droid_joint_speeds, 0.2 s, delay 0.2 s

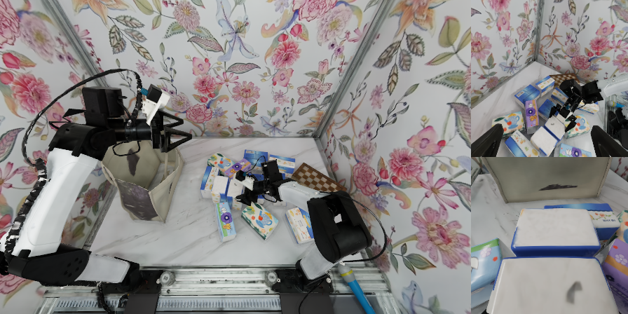R joints 18 96 49 -4 -50 -43, 316 -68 107, 16 85 -50, 98 -19 -1, 77. L joints -13 87 109 -49 49 12, 335 93 448, 39 -87 -31, -88 -45 16, 94. Camera -59 -61 793, 64 0 -77, 0 -100 0

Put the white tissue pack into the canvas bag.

[0.00, -0.23, 0.35, -0.64, 0.02, 0.05, 0.26, 0.00, 0.00, 0.00, 0.00, 0.00, 0.00, 0.00]
